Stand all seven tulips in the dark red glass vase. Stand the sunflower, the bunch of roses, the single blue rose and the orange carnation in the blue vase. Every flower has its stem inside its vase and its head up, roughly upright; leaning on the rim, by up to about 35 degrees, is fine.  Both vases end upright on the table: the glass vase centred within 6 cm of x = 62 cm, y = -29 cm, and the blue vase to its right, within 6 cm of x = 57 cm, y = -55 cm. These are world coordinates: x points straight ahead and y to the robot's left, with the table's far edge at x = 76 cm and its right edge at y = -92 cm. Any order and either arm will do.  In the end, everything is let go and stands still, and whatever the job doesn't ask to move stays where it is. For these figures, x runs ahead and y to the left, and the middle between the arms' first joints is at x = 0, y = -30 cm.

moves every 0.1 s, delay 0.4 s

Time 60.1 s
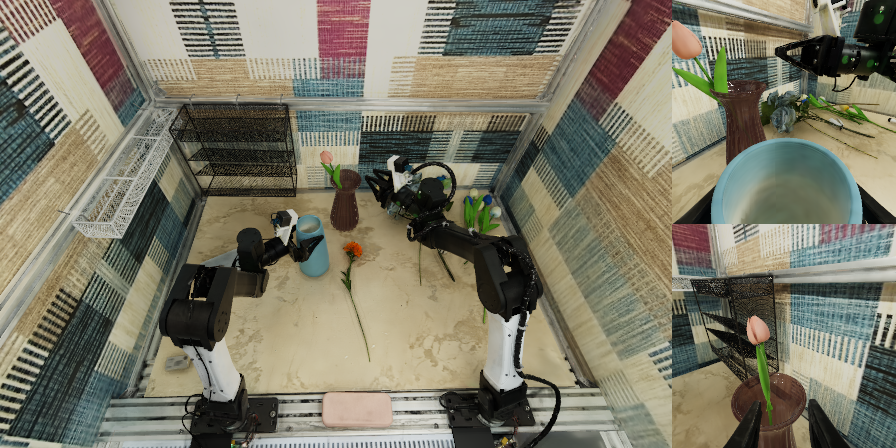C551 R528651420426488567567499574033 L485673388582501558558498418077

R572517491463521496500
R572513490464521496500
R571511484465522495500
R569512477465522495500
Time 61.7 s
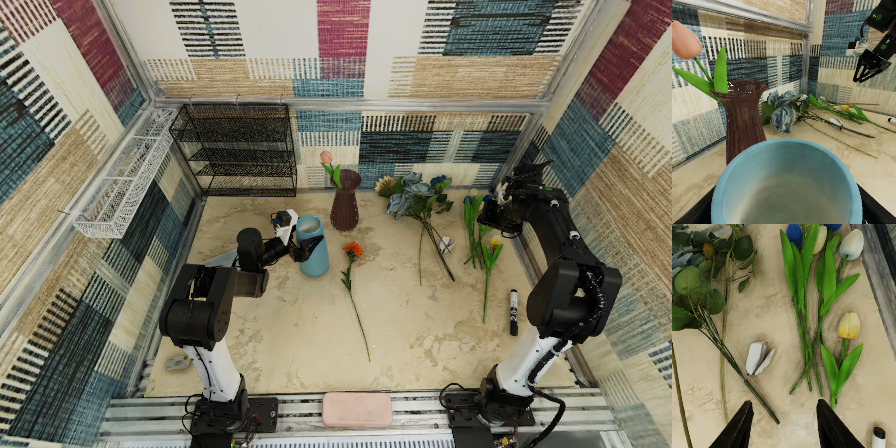C551 R612679395498589546595515474045 L485673388582501558558498418077

R510513496492505499500
R506508500495503500500
R503501500497502499500
R503497500
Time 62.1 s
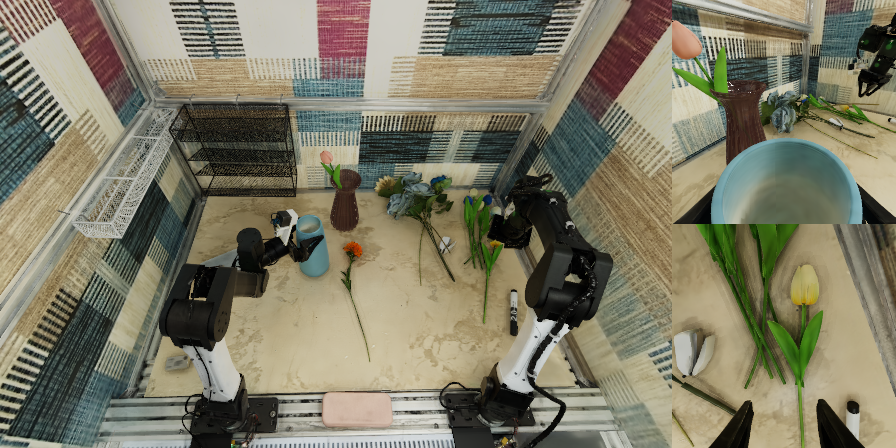C551 R623694389505597523591505460045 L485673388582501558558498418077

R503494499
R502494500
R502494499
R502495499
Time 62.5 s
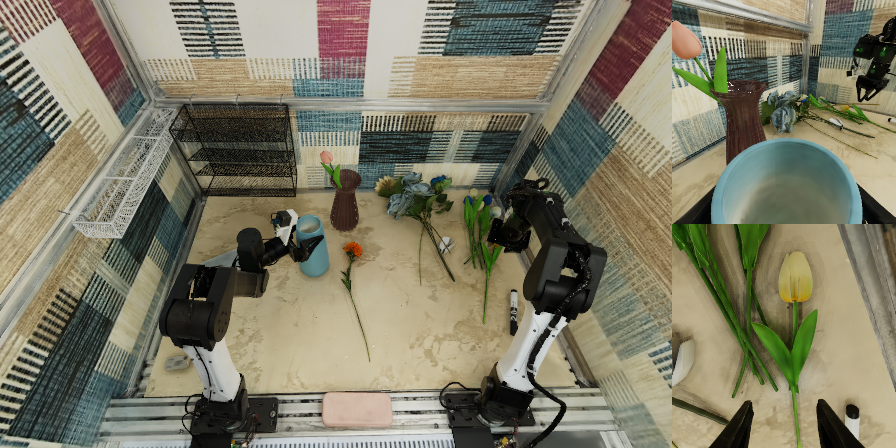C551 R624699389505598517591503458045 L485673388582501558558498418077

R501496499
R501498499
hold
hold
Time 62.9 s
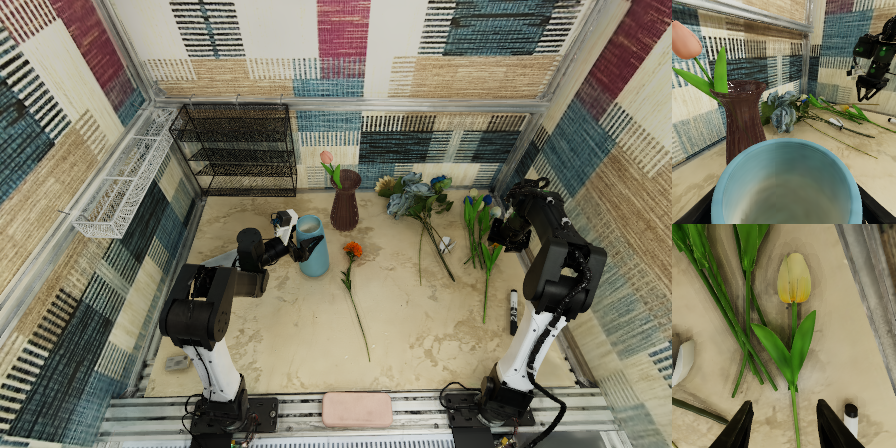C551 R625698389505598517590503457045 L485673388582501558558498418077

hold
hold
R501502503
R503504506501499500500
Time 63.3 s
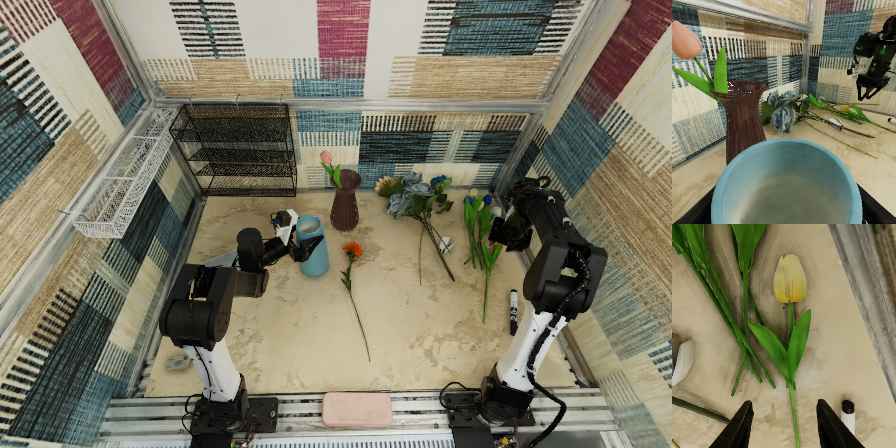C551 R625697389506598517590502456045 L485673388582501558558498418077

R508508513503499500490
R512512518504498499490
R517517525505498499485
R518520529506497499491
R515523526505496499491
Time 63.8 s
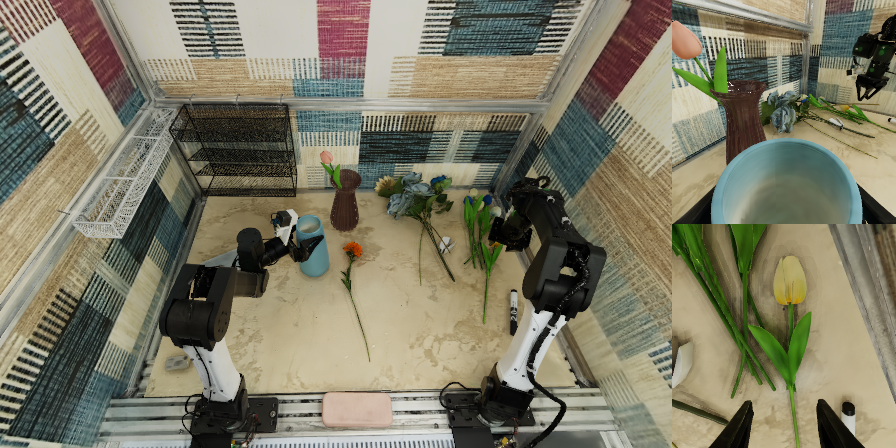C551 R625698389506598516590502456044 L485673388582501558558498418077

R511524521504496500495
R506524513501496501500
R503523509500496501500
R501520506499497501500
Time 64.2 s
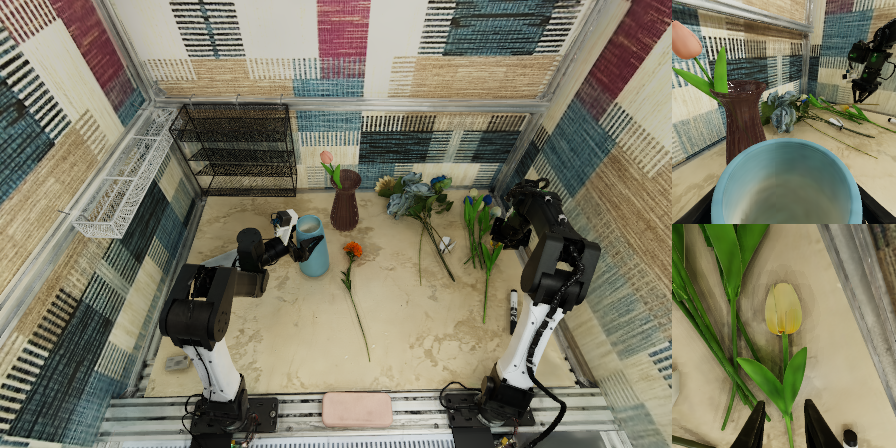C551 R630704395507598517590501456027 L485673388582501558558498418077

R500517504499497501500
R500512504500497501500
R500508504501497501500
R500504504502497501500
